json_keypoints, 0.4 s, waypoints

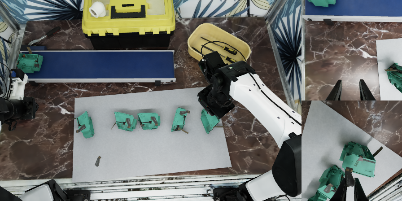R 278 -199 116, 0 -1 -100, -80 -60 0, 13. L 288 393 143, 42 -1 -91, 0 -100 1, 31. Camera -4 6 871, 39 -1 -92, -2 -100 0
{"right": {"points": [277.8, -198.2, 235.8, 290.9, -188.9, 115.7, 264.4, -208.8, 115.9]}, "left": {"points": [237.4, 394.7, 252.3, 287.9, 367.9, 143.8, 288.0, 418.5, 143.1]}}

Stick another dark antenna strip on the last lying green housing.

{"right": {"points": [282.5, -211.2, 225.2, 293.8, -203.4, 105.1, 269.7, -220.1, 105.4]}, "left": {"points": [237.4, 394.8, 252.3, 287.9, 367.7, 143.8, 288.1, 418.7, 143.1]}}
